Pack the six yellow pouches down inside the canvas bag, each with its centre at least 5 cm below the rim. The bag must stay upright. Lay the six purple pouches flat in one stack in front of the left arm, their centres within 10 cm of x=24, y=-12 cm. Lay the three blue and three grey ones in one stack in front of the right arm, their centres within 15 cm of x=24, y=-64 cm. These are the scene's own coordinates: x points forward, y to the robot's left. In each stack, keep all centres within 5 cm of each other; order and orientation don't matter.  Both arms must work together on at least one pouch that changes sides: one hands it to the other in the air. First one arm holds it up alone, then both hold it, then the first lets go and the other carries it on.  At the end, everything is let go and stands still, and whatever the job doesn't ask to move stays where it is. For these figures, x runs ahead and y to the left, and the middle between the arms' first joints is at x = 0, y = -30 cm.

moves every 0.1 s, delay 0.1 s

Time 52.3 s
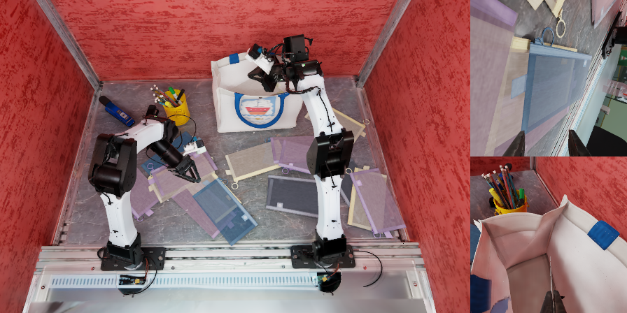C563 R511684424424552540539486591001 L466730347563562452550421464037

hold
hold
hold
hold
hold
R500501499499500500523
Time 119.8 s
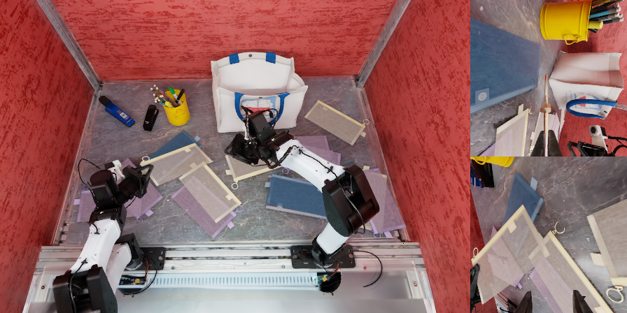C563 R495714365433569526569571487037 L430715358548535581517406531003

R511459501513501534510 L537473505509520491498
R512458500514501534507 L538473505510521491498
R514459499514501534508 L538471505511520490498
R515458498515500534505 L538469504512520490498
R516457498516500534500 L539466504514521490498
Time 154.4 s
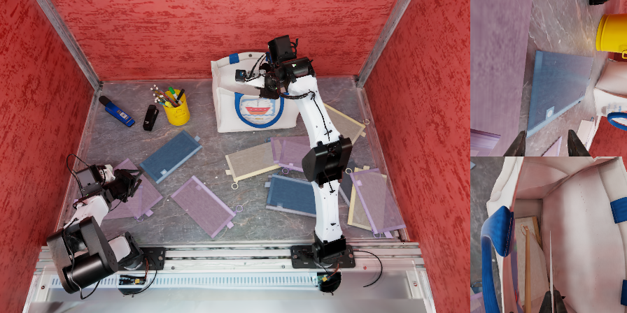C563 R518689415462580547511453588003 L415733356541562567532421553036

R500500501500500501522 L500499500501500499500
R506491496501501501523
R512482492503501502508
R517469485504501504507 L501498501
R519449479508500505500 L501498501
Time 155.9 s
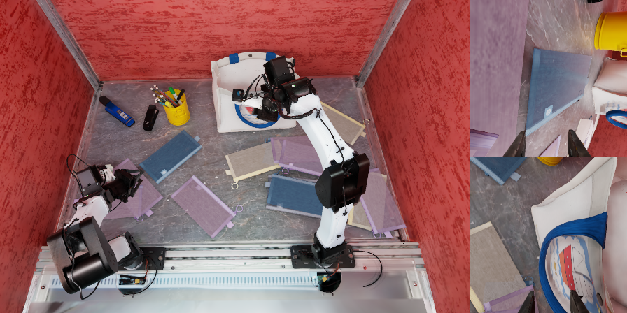C563 R513691391460583539517465592025 L416732356542561567532421552036

R470503493500511507493
R469505495499511507494
R468506497499511507500
R468511501498511507494
R467520504496511506494
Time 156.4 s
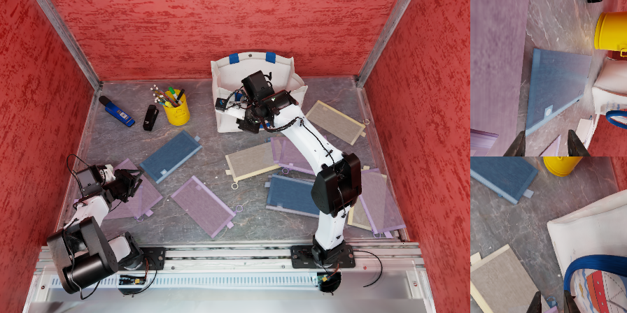C563 R500698386460583538526470592016 L416732356542561567532421552036

R467525505495510506500
R467527506494510506495
R467524506495510506495
R467522508496510506500
R466520509496510507500
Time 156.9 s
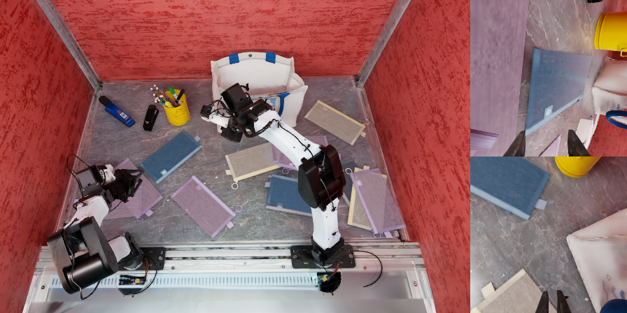C563 R488714385462587532534481592007 L416732356542561567532421552036

R465517512497510507500
R464513514498510508500
R464513514498510508492
R465516513497509508492
R467515512497509507500
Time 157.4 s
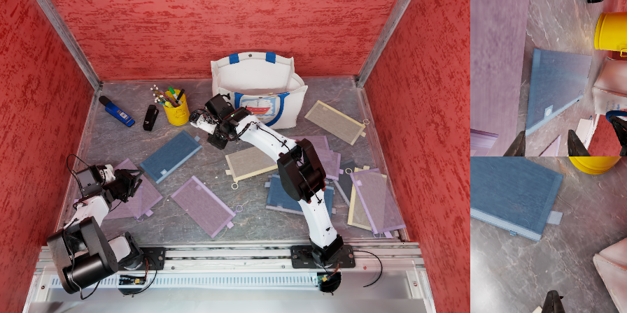C563 R476727387462588528543490590000 L416732356542561567532421552036

R474508511498507506500
R478504509499506506500
R481501509500506507500
R481500509500505507500
R482501508500504506500
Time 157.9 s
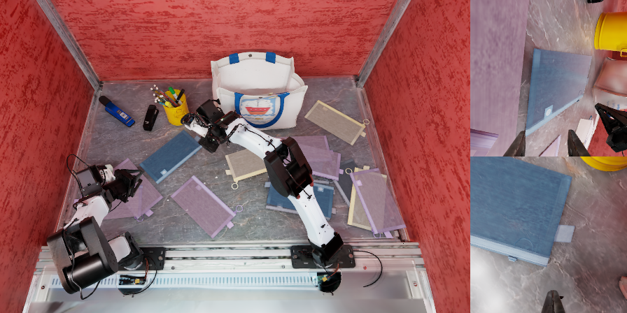C563 R470736388462589526549496587000 L416732356542561567532421552036

R482499507500503506500
R483497506500503506500
R484495506500503506500
R484494506501502506500
R485495506501502505500
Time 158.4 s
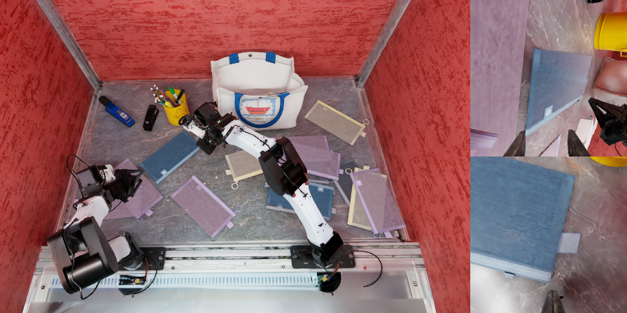C563 R468740389462589525551498586000 L416732356542561567532421552036

R485496505501502505500
R487493505501502505500
R489491505501501505500
R489489505502501505500
R490488505502501505500
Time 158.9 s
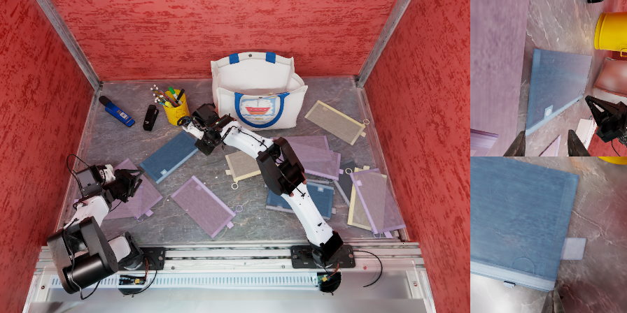C563 R466742389461589524552499585000 L416732356542561567532421552036

R490489505502501504500
R491489505501501504500
R492490504501500504500
R495494501
R498499499
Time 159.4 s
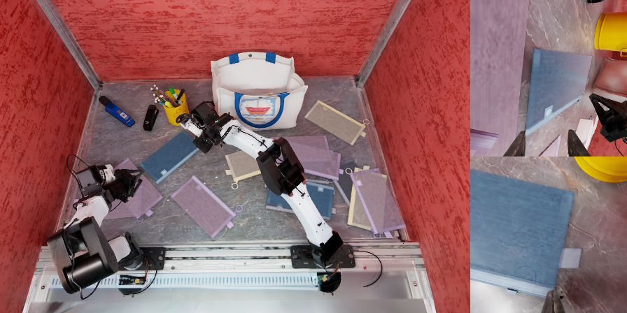C563 R464739391458587526553500585000 L416732356542561567532421552036

hold
hold
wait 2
R491504508 L498503503
R485507514 L497506505
R481510516 L496508507
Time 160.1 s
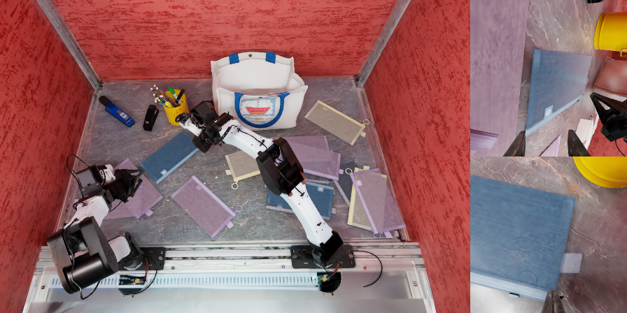C563 R459739395456585528553500585000 L415733356543561567531421553036

R491512506498500497500 L496505506
R501514498497500496500 L500503509
R506513495497500496500 L504502512
R506510497498500497500 L505504513
R506511497498500497500 L505505512
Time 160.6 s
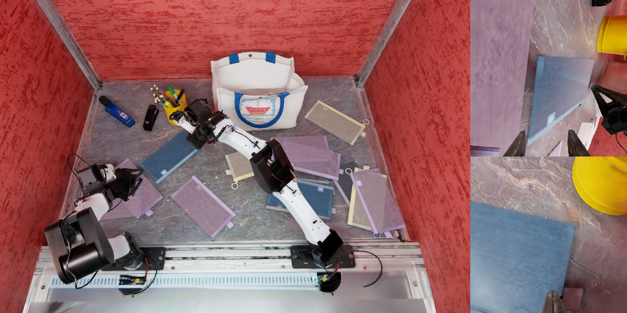C563 R457741396456586527552500585000 L416735358543561567531421552036

R506512497498500497500 L502504509
R506513497498500497500 L500502506
R506513497498500497500 L499502504
R506513497498500497500 L499502503
R506515497499500497500 L500503502
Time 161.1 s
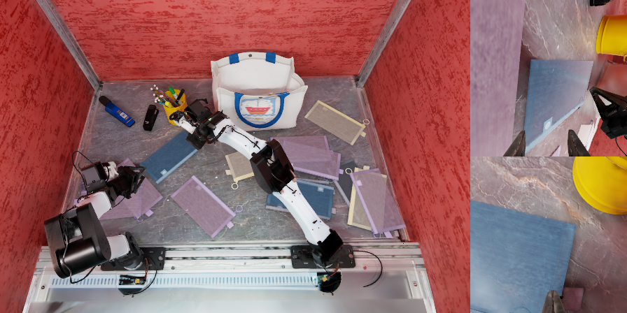C563 R457741396456586527552500585000 L416735360542560568531420552036

R506518497499500497500 L500503502
R506518497 L500502501
R505515498
R507515496498500497500
R509515494497500496500
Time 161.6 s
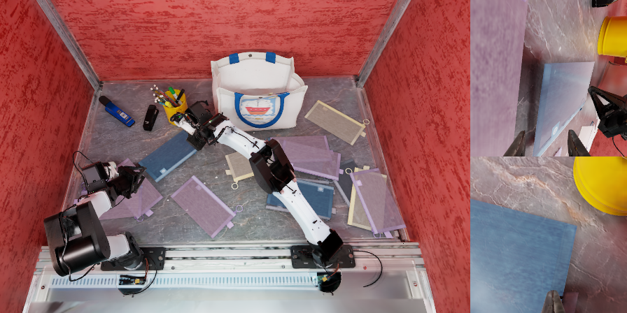C563 R456743397454584528552500585000 L416736360542561567531421552036

R510515493497500495500
R510515493497500495500
R511515493496501495500
R511515492496501495500
R511514492496500495500
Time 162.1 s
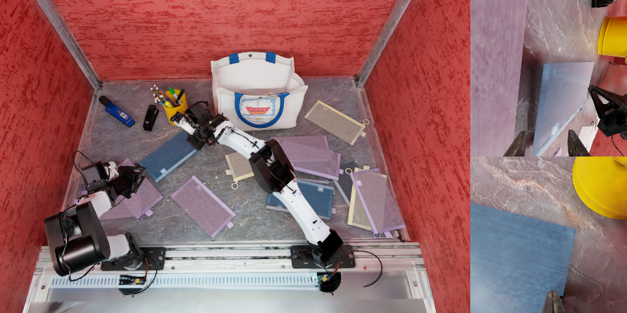C563 R456744397454584529552499585000 L416736360542561567531421552036

R511514492496501494500
R510513493496501495500
R510513493496501495500
R509512493496500495500
R508512493496500495500
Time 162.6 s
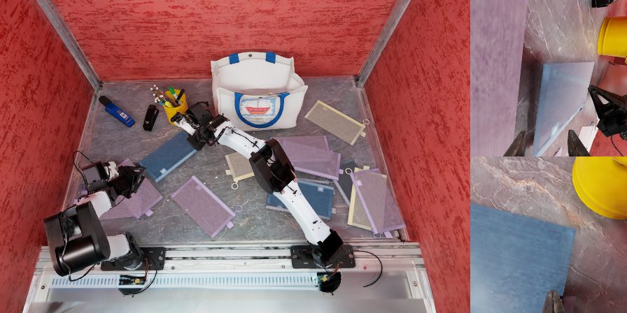C563 R456744397453583529552499585000 L416736360542561567531421552036

R509512493496500495500
R508512493496500495500
R508512493496500495500
R508512493496500495500
R508512493496500495500
R508512493496500495500
R508512493496500495500
R508512493496500495500
R508512493496500495500
R508512493496500495500 L499506499
R508512493496500495500 L498512498
R508512493496500495500 L500513499500501500500
R508512493496500495500 L503511501
R508512493496500495500 L503504504502502501500
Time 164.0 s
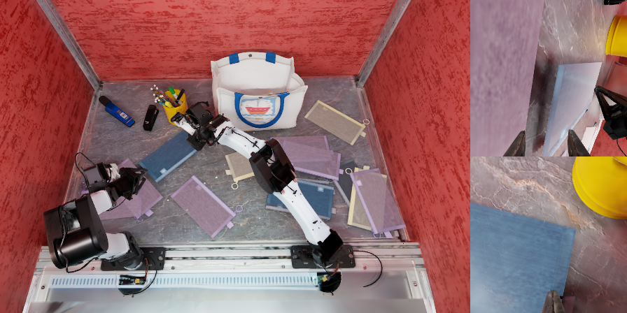C563 R456744397453583529552499585000 L416739360543562566531421553036

R508512493496500495500 L503503503
R508512493496500495500 L507502508
R508512493496500495500 L510502515
R508512493496500495500 L511501521
R508512493496500495500 L508498525501497501500
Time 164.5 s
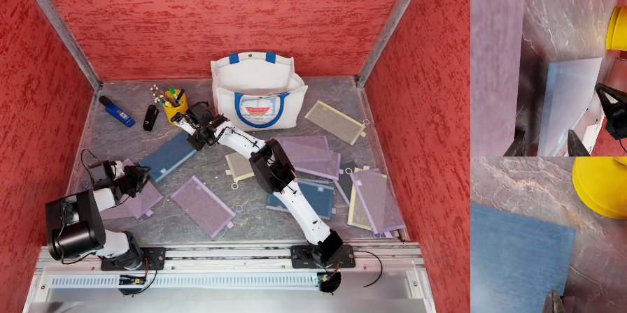C563 R456744397453583529552499585000 L421740364545561565533421552036

R508512493496500495500 L503498519501496501500
R508512493496500495500 L499499512501496501500
R508512493496500496500 L494502506500496500481
R508512494496500496500 L492504503500496500481
R507512494496500496500 L492503501501497500472
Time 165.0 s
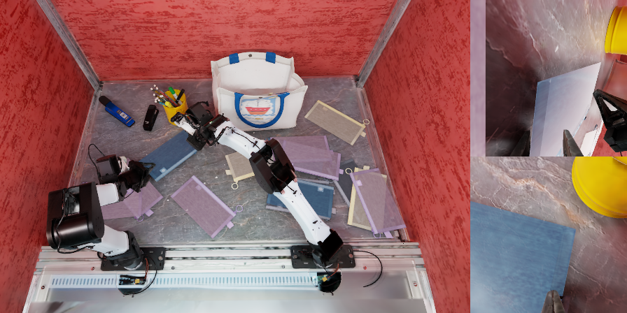C563 R457743397454584530552498585000 L423741367544562565534421552021

R506512493496500496500 L493504499501497500479
R505504491495499497500 L492509495497495500483
R503496489494498497500 L491516490491493500486
R505482491494499497500 L491508489492492498488
R505469495496499499500 L491499489494492496488
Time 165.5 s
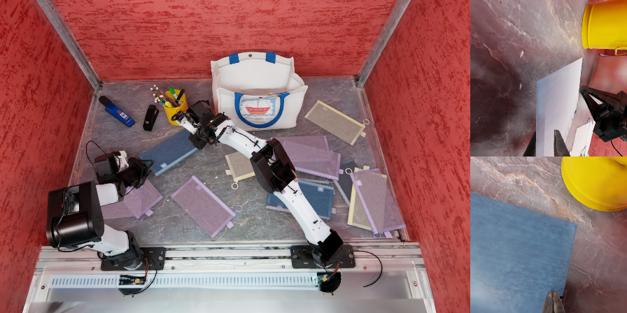C563 R460743396459587528554498584000 L424736370549553570535415540011

R501457502 L494481493499492493489
R496446511503499506500 L496470496502492490491
R488447517507498509500 L495477495499492491494
R484453519509498511500 L494487494496493493500
R485464519509498511500 L497490494497496494500
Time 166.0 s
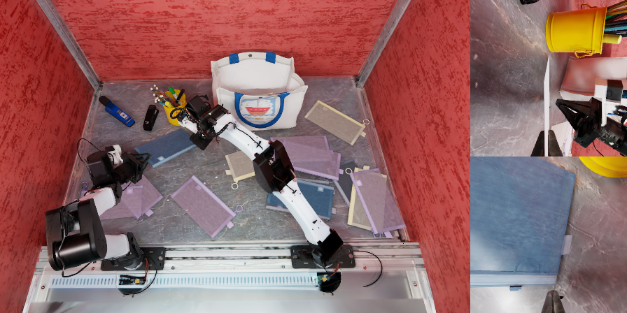C563 R464737391467592519554502584000 L423723371549543576526410535003

R485469520509498511500 L498487497499497496500
R482467522511499512500 L498485499501498497498
R480465524512499513500 L498484500502499497498
R481466523512499513500 L498483501503499498498
R482469521511499512500 L498481502504499498498
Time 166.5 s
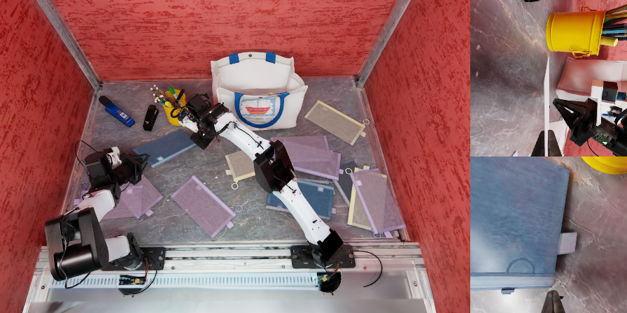C563 R464736392466592519553502585000 L423721369549543576522410537003

R486475516509499509500 L498479503504500498498
R489478511507499507500 L498481503504500498498
R491482508505500505500 L498484503504500499498
R495488504503500503500 L498487502503500499498
R498491502 L498489502
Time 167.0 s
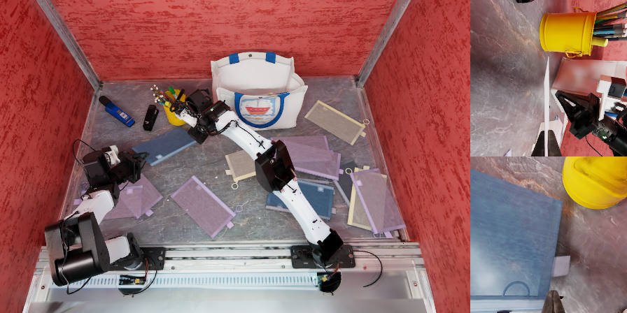C563 R460731396458587525552501585000 L423718370549541577521409535002

R500497499 L498489502
R501498498 L498489503503500499498
R501498498 L498490503503500500498
R501499498 L499493502
R502500498 L500496501
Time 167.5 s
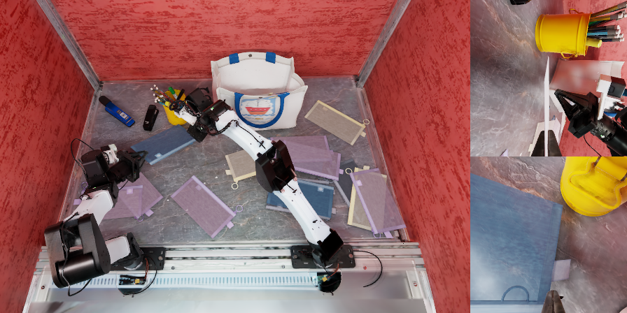C563 R460730397458587526552500585000 L423716370550539578520408534002

R501500498
R502502498
R502504498
R501504498
R501503499
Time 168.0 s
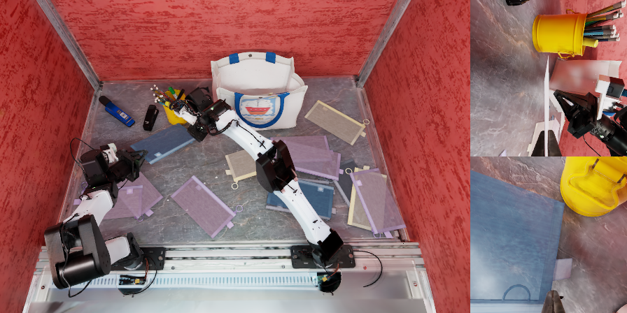C563 R460729396458587526552500585000 L423715370550539578520408533002

hold
hold
R506492494 L515498496500503500498
R511483488 L529496492500506500498
R511480488 L529496492500506500498
R509470490 L532500490499506500498
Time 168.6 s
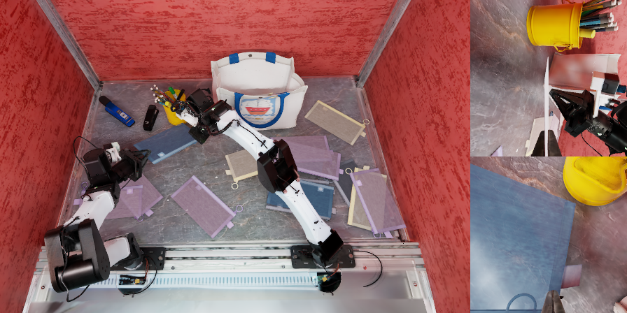C563 R464725393459588524552501585000 L431712369555537575523407529002

R510468490 L533505488497506500498
R513472486 L539507486497507500498
R511480488 L530509487496505500498
R512479488 L528511488496504500498
R514478486 L530510488496504500498
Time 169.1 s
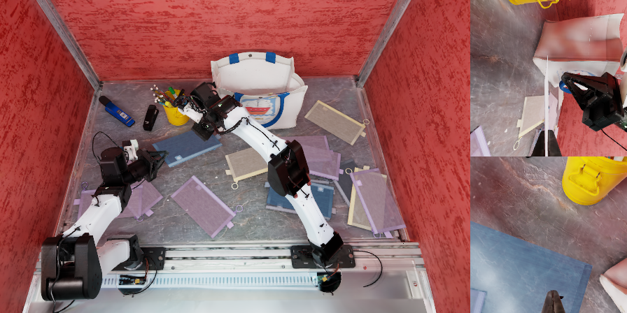C563 R467714389457586527553500585000 L444710365563536568525407526002

R516476483 L537510486497505501498
R513480487 L529508489498504501498
R514478487 L527507491499503501498
R515479486 L528506492500503501498
R518477484 L536505491500505501498
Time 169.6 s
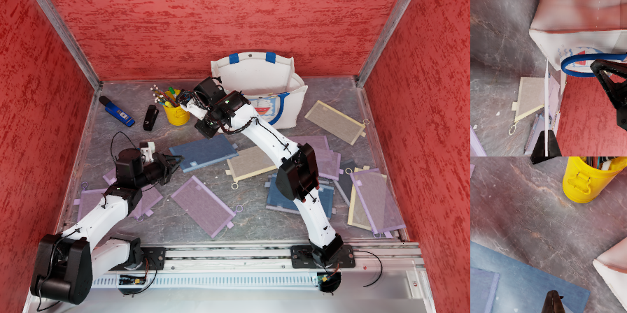C563 R471703384457586527553500585000 L459710360571538560528408526002

R515482487 L528505493500504500498
R513482490 L527504496500503500498
R512482493 L531499497502503500498
R511480494 L539497496502506500498
R509482496 L531495498503504499498
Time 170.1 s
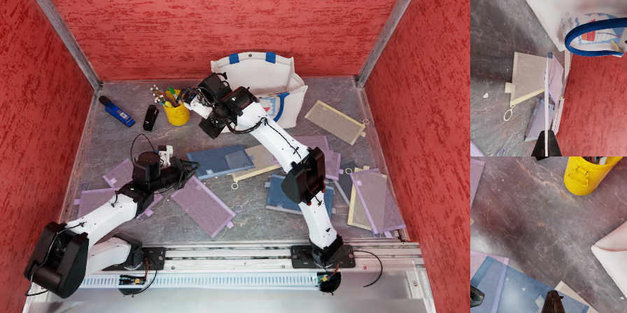C563 R476695379458587526553500585000 L474713353577541549532409525002

R506487497 L530495500503503499498
R504494498 L533496498503504499498
R502497500 L541497496503506499498
R501497501 L532496498503504499498
R501497502 L531496499503504499498
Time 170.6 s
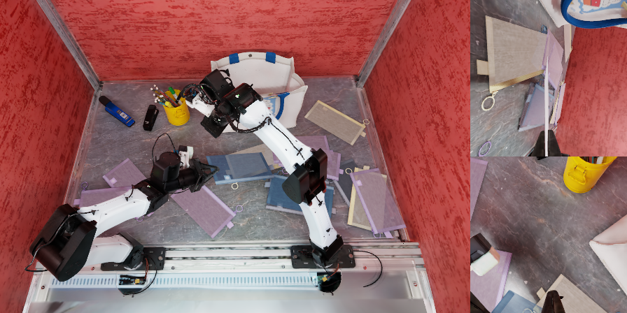C563 R477693378459588525553501585000 L488712349582541540535409521002

R500496502 L534496498503504499498
R500497503 L541498495503506499498
R500498502 L533499495503505499498
L532500496503505499498
R499502500 L535499496502505498498
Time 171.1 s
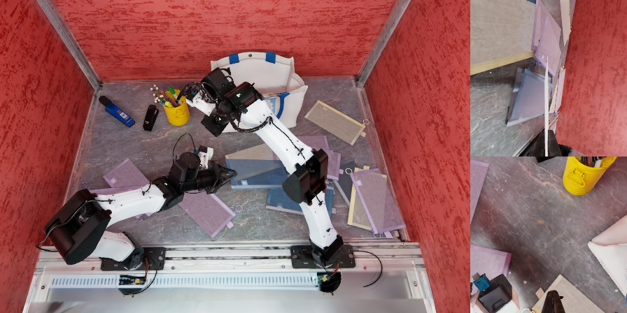C563 R478691379458587526553500585000 L501712346586540531537408517002

L543500495502507498498
L535500495502506498498
L533501495502505499498
L535502493502506499498
L543503491502508499498
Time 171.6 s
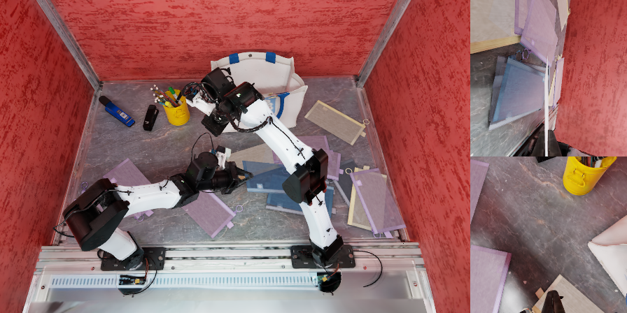C563 R478691379458587526552500585000 L515712343589539524537408513002

L534505492502506499498
L533506492502506499498
L535508492502507499498
L532507493502507499498
L528508492502507499498
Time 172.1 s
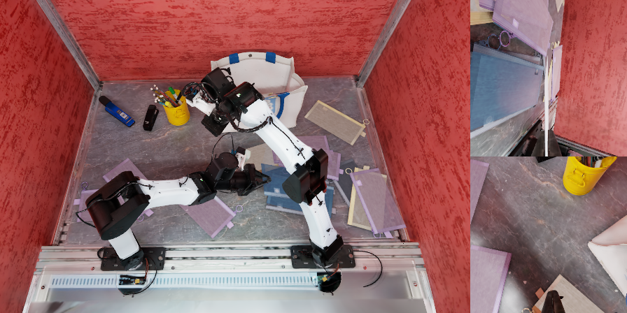C563 R478691379458587526552500585000 L530713340591539515538408509002

L521508493502506500498
L516513496502504500498
L510520496502503500498
L504523497
L502522498
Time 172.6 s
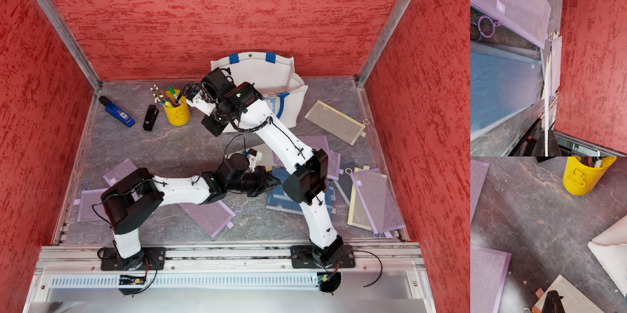C563 R478691379458587526552500585000 L535716339592539511538408508002

L497528498502501500514
L493535498502500501514
L490540498501500502510
L490537498
L492529498502500502508
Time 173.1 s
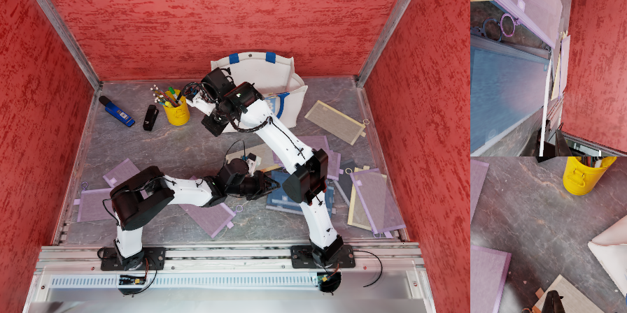C563 R478691379458587526552500585000 L534725338591540510539408508015

L494523500502500502508
L494521500
L494523500
L493524499501500503500
L493525499501500503500
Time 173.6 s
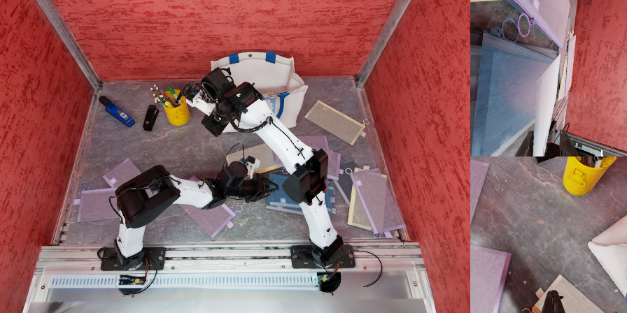C563 R478691379458587526552500585000 L534728338591540510539408507022

L494524499
L495523499
L494521499
L494518499
L494515498
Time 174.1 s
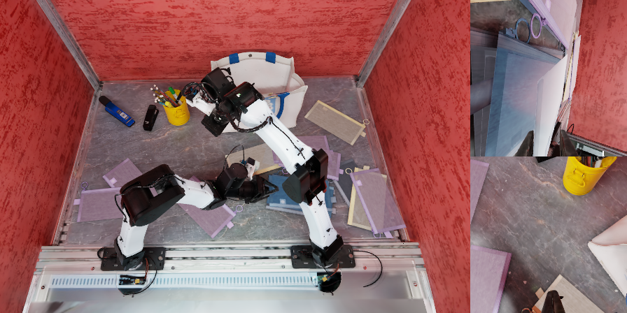C563 R478691379458587526552500585000 L534731338591540510540408507022

L494515498
L494516498
L494516498
L495515499
L497509500
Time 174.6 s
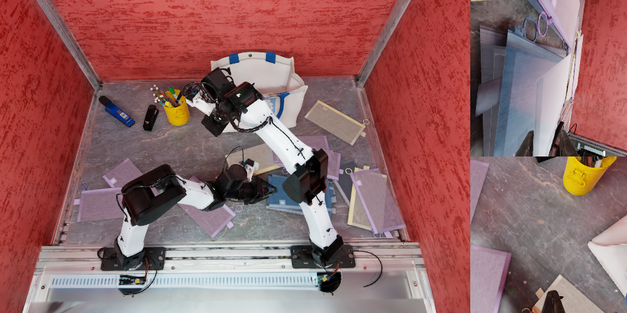C563 R478691379458587526552500585000 L532734337590542510541409507022

L499502502
L500498502
L500499502
hold
hold
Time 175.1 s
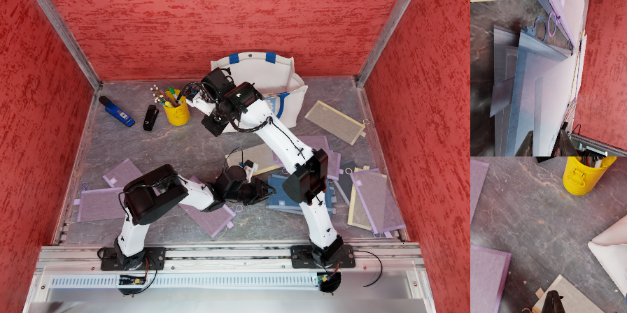C563 R478691379458587526552500585000 L532735337590542510541409506022

hold
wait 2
L500499498499500508509
L499498496498500516509
L491496497497500521508
L481492499497500524500
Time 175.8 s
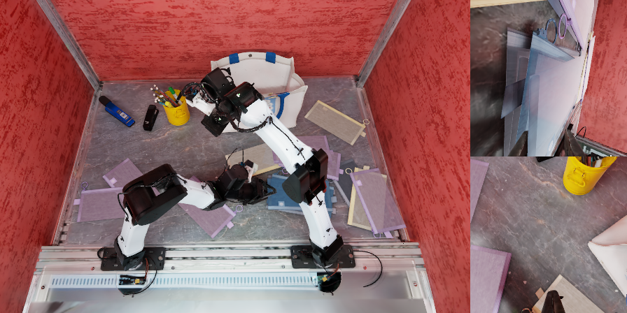C563 R478692379458587526552500585000 L532736339586550511550414508032

L468488494497500519500
L460484491497501513500
L467487492498501508500
L463491493498499508500
L461494491498498509500
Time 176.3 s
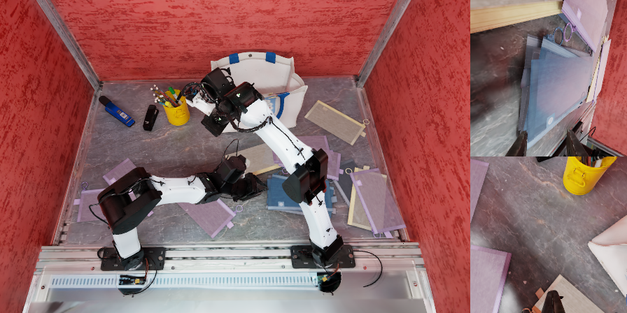C563 R478692379458587526552500585000 L522730338578562511561421508034

L453495489498497510500
L450491492499496510500
L450491494499496510500
L463496494498497509500
R502502491499500498500 L462499492498497510500
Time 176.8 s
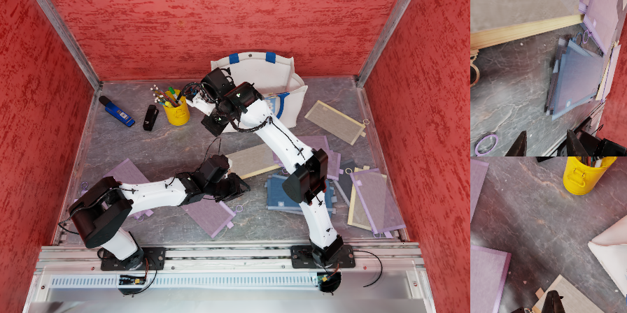C563 R478692379458587526552500585000 L504727337571569516568428512034

R504504481497501496500 L458501491498497510500
R507506473495502494500 L449501490498496511500
R506498475497501496500 L461499492498497509500
R510495468497502495514 L462500492498497509493
R515498464497504494514 L459502491497497510493
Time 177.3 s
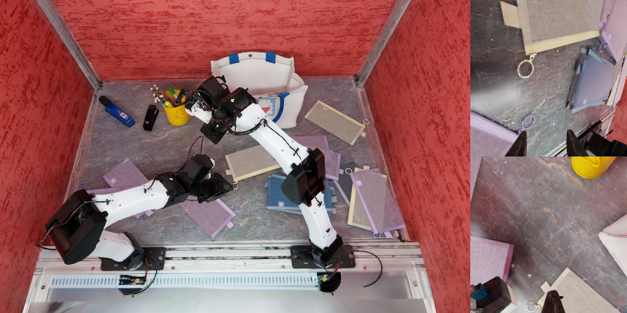C563 R478699373464591520553502585002 L492726337564574519573433515031

R518504457495505492511 L449503490497496511500
R513500467497504495500 L460501490498498509500
R512502469497504495516 L460502488498498509500
R514506469496505494516 L458504487497498511500
R516511463495505492509 L449504488496497512500
